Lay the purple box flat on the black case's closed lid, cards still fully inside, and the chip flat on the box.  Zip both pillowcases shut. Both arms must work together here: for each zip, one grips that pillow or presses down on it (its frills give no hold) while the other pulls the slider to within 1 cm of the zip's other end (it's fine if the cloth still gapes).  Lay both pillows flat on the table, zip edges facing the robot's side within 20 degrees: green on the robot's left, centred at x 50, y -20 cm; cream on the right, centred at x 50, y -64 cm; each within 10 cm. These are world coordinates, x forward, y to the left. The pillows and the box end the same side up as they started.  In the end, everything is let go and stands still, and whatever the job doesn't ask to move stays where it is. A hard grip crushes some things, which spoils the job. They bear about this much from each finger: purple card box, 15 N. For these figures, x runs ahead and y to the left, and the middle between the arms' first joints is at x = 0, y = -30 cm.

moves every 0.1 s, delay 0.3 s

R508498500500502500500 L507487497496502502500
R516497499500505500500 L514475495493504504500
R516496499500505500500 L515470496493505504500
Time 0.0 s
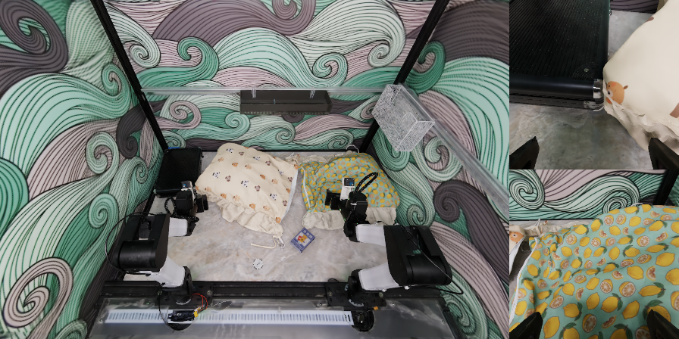C550 R588697382509536593600500491093 L423708383485554583598498519093

R514494500501504500500 L522477493493505505500
R510491501502503500500 L528497485488505506500
R510490501502503500500 L537508478484505508500
R507489502503502500500 L524503484488502506500
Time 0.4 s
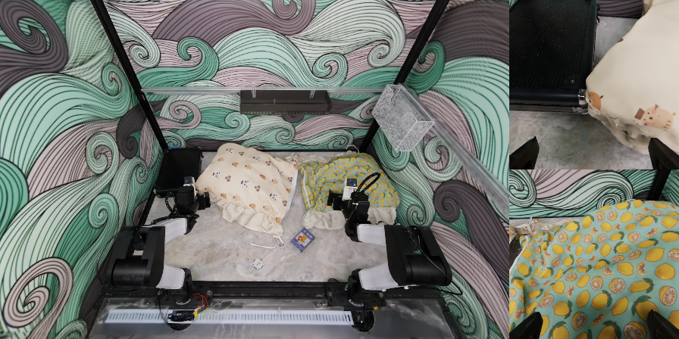C550 R591698381512537592599500487093 L427700383488555583599500514093

R505489502503501500500 L521498487491501506494
R503490503 L522498487492501506494
R502490503 L530499485491502506500
R501490503 L523497489493501505500
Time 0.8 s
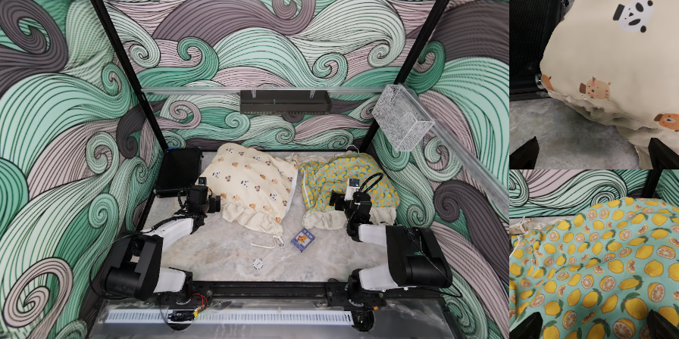C550 R593698381514538591599500485093 L440702378493565576600507503092

R501490503 L521498489493500505500
R501491503 L523501487492501506500
R501492503 L531503484490503506500
R500496502 L523503488492502505500
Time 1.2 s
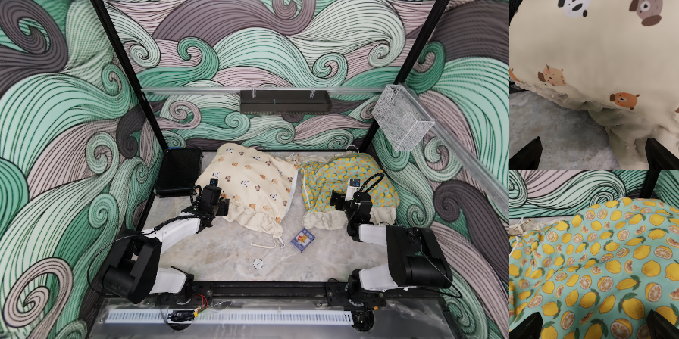C550 R594698381515538591599500484093 L450702373495570571599511496088

R500498501 L521503488492501505500
L523504487492501506500
L531503485491503506500
L524501489493503505500
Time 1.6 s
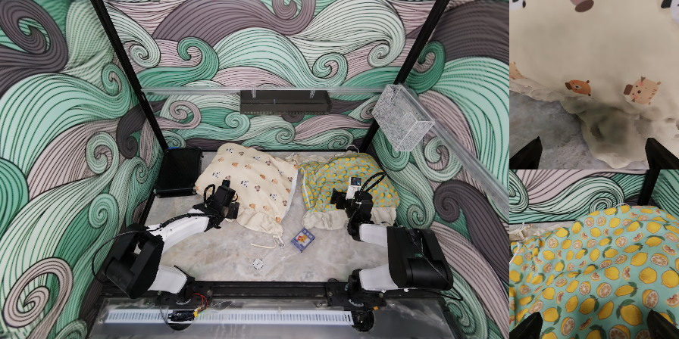C550 R594695381515536592599500484093 L461703369497576565598514488088

L521501489493502505494
L524503487492503506494
L532504485491505506500
L524503487493504505500
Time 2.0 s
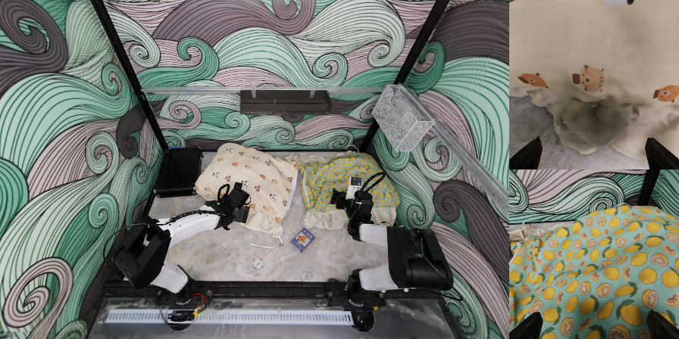C550 R594695381515536592599500484093 L471704365499580559597516480086

L522503487493503505500
L525503486492504505500
L535504484491506505500
L527503486492505503500
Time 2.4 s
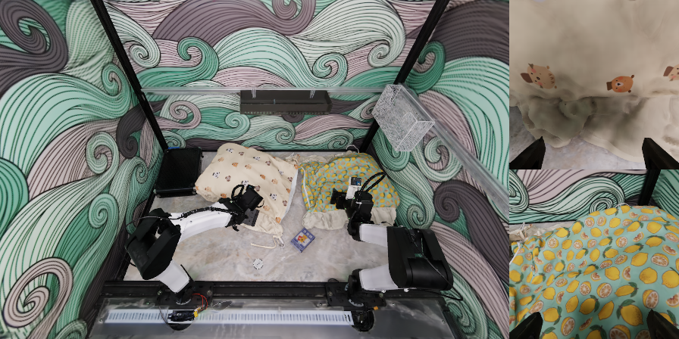C550 R594695381515536592599500484093 L482704361500584554594518472082

L525504485492505503500
L526505484491506504500
L535505483490508504500
L527505485492506503500
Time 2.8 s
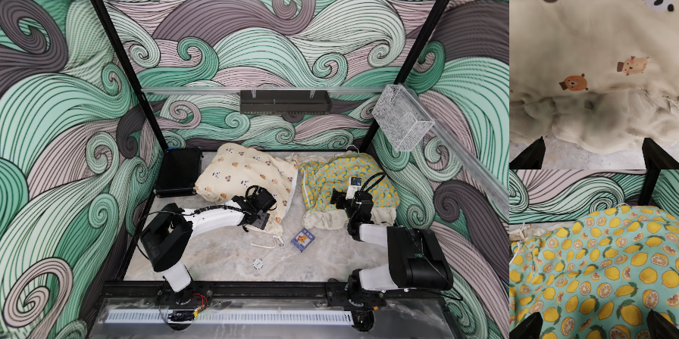C550 R594695381515536592599500484093 L492705357502588548592518464082

L526505484492506503500
L526506483491507504500
L535506482490509504500
L527505484492507504500
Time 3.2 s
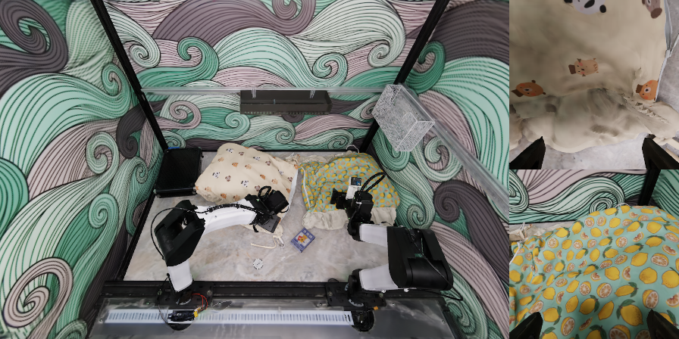C550 R594695381515536592599500484093 L503706353505591542588516456082

L525506482492507504500
L526506482491508504500
L534507481490510504500
L525506484492508503500
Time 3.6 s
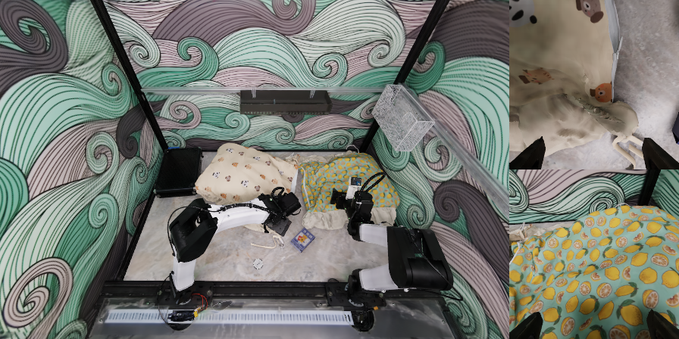C550 R594695381515536592599500484093 L514707349507593535584513448082

L524507482492509504500
L524507482491509504500
L530507484492510504500
L525507483492509504500
